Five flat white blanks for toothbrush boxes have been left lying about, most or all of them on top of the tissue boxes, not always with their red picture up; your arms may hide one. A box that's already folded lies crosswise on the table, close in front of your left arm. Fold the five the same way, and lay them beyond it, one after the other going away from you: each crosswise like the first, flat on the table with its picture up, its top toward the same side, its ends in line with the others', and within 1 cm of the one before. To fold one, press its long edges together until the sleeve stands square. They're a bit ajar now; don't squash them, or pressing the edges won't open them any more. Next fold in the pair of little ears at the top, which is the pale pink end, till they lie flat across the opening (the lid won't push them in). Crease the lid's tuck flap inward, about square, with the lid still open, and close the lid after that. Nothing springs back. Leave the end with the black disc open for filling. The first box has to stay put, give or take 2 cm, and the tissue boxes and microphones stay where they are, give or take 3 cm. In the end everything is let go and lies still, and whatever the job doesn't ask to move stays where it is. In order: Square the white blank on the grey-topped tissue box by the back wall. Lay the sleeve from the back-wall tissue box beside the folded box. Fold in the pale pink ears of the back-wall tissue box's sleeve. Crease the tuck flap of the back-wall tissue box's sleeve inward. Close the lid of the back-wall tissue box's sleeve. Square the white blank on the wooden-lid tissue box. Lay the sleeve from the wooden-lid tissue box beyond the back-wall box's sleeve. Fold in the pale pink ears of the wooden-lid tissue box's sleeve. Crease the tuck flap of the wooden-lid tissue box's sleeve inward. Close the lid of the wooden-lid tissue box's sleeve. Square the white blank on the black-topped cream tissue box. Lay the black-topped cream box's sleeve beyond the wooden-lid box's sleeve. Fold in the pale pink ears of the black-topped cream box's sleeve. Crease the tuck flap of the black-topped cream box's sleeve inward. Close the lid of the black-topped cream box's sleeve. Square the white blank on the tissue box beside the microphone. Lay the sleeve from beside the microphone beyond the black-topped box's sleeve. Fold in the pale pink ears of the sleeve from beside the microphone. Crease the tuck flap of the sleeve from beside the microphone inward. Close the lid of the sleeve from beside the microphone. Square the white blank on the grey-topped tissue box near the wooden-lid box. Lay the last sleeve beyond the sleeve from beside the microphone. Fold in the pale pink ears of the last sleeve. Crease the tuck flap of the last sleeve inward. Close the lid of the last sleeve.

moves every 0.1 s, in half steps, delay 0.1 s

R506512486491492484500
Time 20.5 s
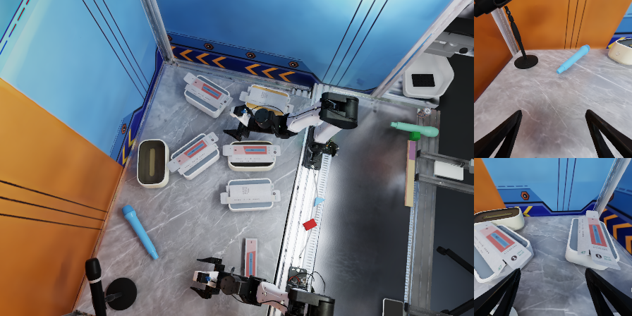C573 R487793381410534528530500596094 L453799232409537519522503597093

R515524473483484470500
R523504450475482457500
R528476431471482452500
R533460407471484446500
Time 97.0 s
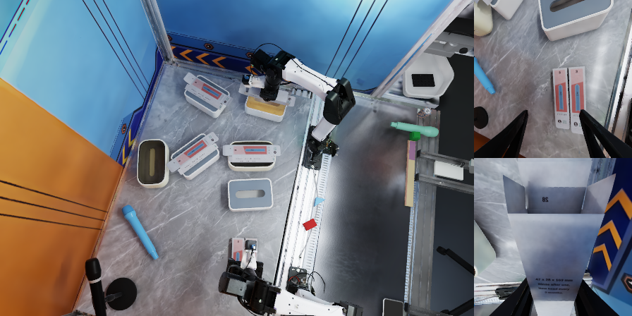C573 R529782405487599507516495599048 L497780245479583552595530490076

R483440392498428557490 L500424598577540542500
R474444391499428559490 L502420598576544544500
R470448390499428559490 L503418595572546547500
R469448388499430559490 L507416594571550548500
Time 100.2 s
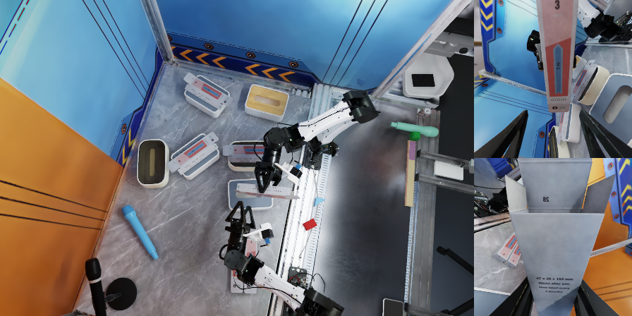C573 R517753296477502403459409507048 L501759289522501598538592491076

R494488500498498509490
R494488500498500507490
R496490499
R498494501
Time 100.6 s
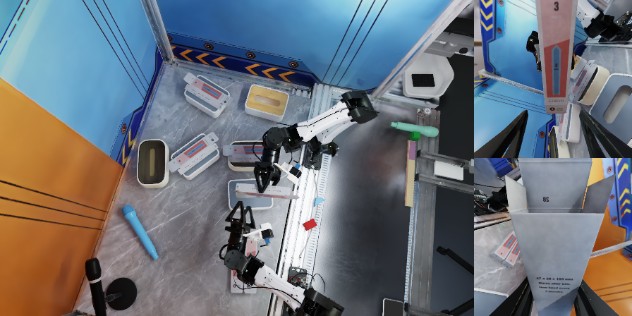C573 R516752296478501403462408508048 L501759289522501598538592491076

hold
hold
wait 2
L497500511501496498500
L493500525502490499500
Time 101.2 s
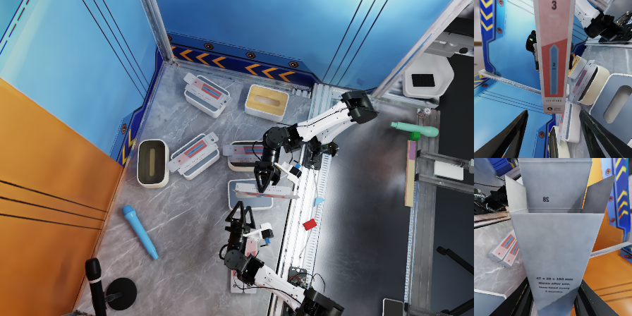C573 R516751296478500403463407508048 L501759289521501598539592491076

L496498543502490499500
L499494554502490501500
L501492552503494503500
L502494543503494503500
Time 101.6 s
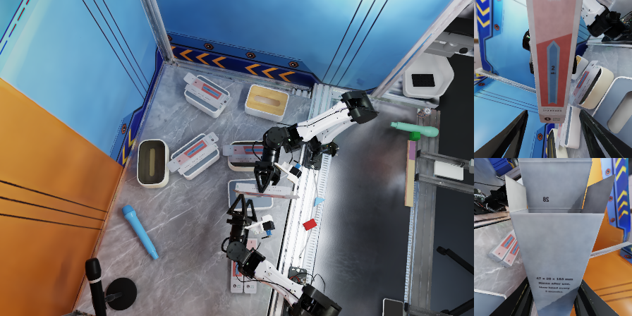C573 R516751296478500403463407508048 L503760298520501598540591491076

L502496527503496503500
L503494518503498503500
L501494510503500503493
L499492504503500503493
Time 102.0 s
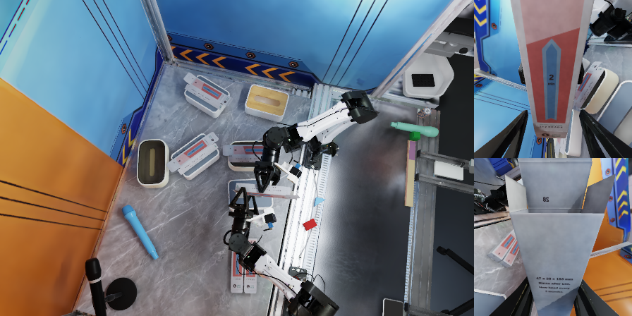C573 R516751296478500403463407508048 L504760301520501598540591491074

L498494501
L498494501
L498494501
L498494501
L499494498503498503491
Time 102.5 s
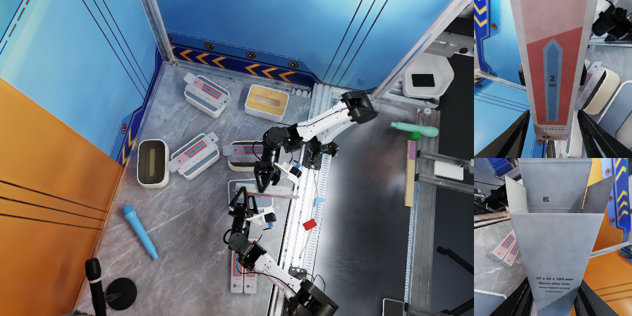C573 R516751296478500403463407508048 L504760302520501598539592491068

L499496498502498501491
L500498500502500501495
hold
hold
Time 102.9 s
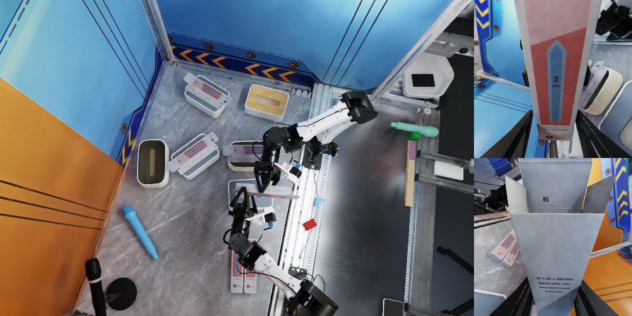C573 R516751296478500403463407508048 L504759302520499598538592493062

L501504498
L501506498498500499478
L502506499498500499478
L500506500498500499488
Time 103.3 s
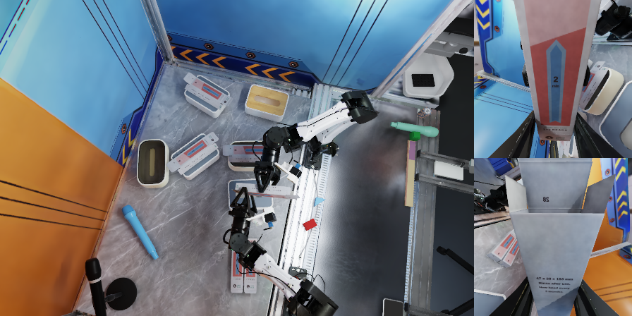C573 R516751296477500403463407508048 L504759302520499598538592493048

L499504498498500501493
L499504498498500501493
L499504498498500501493
R504504501501498498515
R508504500501496498515
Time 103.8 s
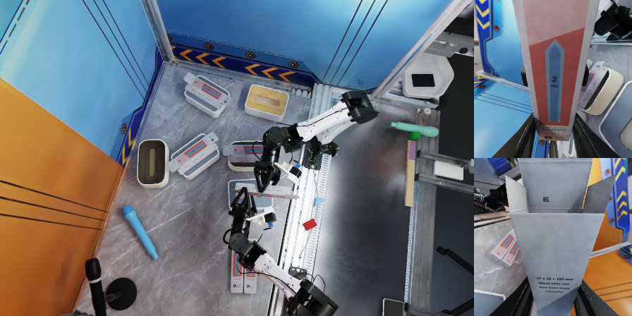C573 R516751296478501403462408508056 L504760302520500598538592492048

R517502514501490498530
R527500527500486500519
R533498555501488502510 L502496499
R542498573499488502500 L502494499
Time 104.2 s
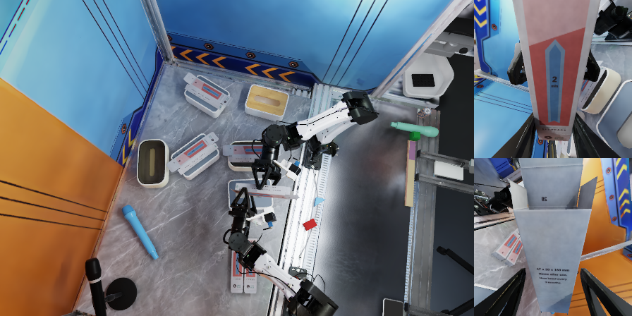C573 R517751303479501402462408507079 L504760302520501598539592491048

R531506576501498496500 L489504493495488491490
R517514570502508487500 L477512486490476480490
R496508543513526465500 L465532460483466470490
R480504525520542448500 L455550438478460461490
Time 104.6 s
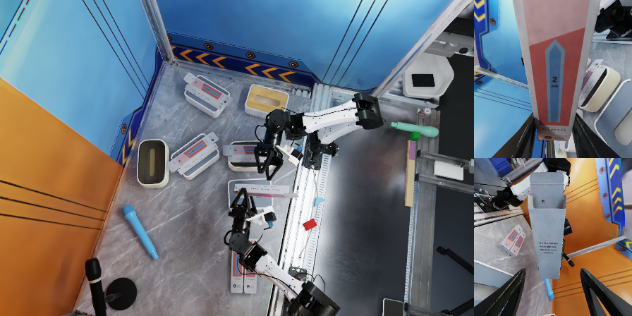C573 R517751314472503404457410510079 L503761300513503599543590491048

R474482491532546440500 L437568414474454455490
R471480471541548436500 L430578404473450452490
R475496451544538439500 L436576411476452453490
R476516449544532445500 L445572418478456454490
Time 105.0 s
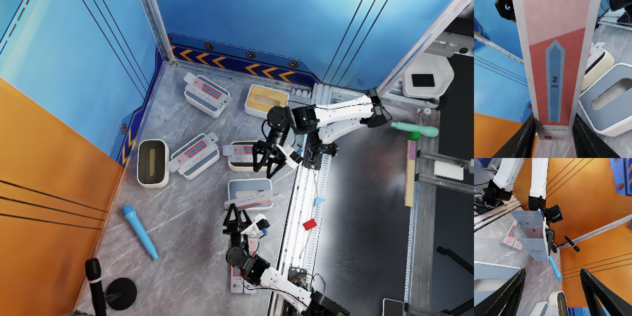C573 R513738308459523412440420507079 L491771286489515598562578495048

R481538449539522455500 L459556439482464461490
R486540452532516468500 L469544453486468467490
R489532464521510479500 L488526472491478476490
R493518471514504490500 L497512482495486483490
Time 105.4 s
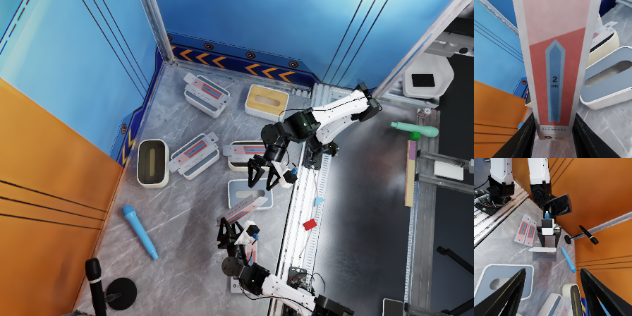C573 R511743297461547421425434498079 L486777278475526593574568500048

R491510476505502496500 L499506490499492488490
R490504474 L500504494500494492490
R490502472 L499502496500496494490
R487500470498498507500
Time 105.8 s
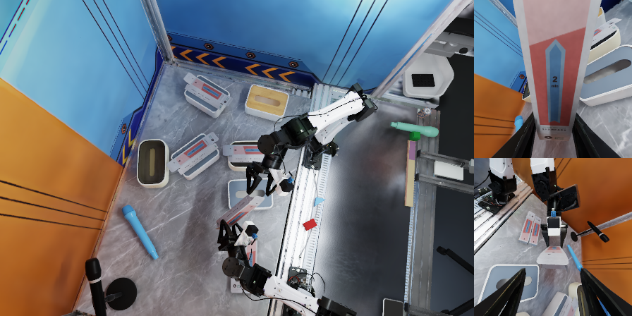C573 R510746294463551422422438497079 L486778277474529592576565501048

R487496470497496509500
R489496470497496509500 L499496498
R491492478496496507500 L499496498
R493490483496498507500
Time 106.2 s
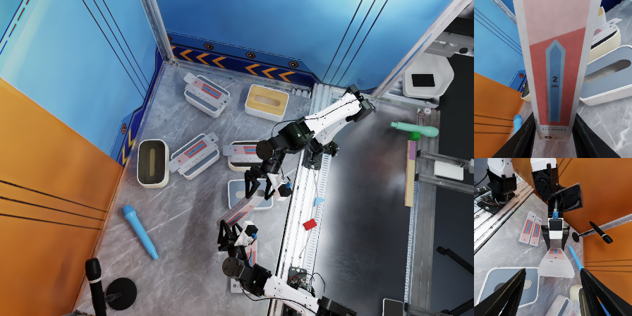C573 R509748291464551422422438496079 L486778277474529592577564502048

R495488489496498507500
R495486489495498510500
R497486488495498510500
R497486488497498509500
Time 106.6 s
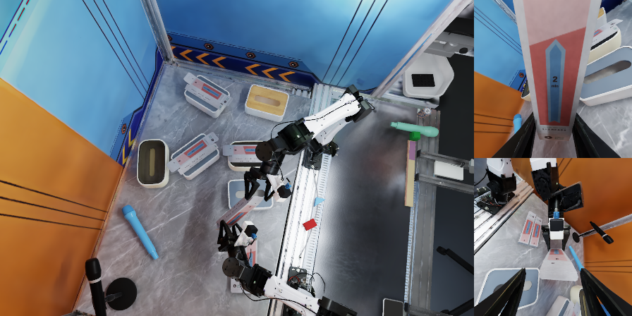C573 R509747291463550422423437496079 L486778277474529592577564502048

R498492492498498507500
R499496496
hold
hold
